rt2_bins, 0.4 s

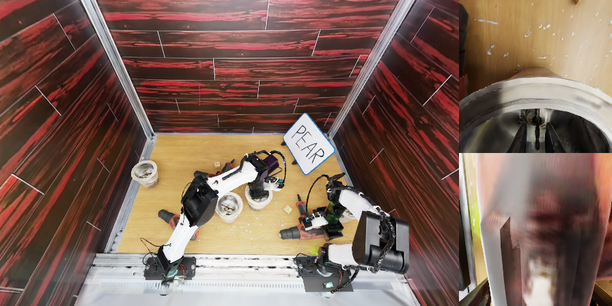R 136 -334 33, -22 7 -97, 97 16 -21, 84. L 275 -59 86, 2 -12 -99, -99 -10 -1, 17. Camera -134 62 897, 63 0 -78, 0 -100 -1

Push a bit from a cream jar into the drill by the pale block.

0 128 127 128 127 128 128 134 127 128 127 128 128 128 255
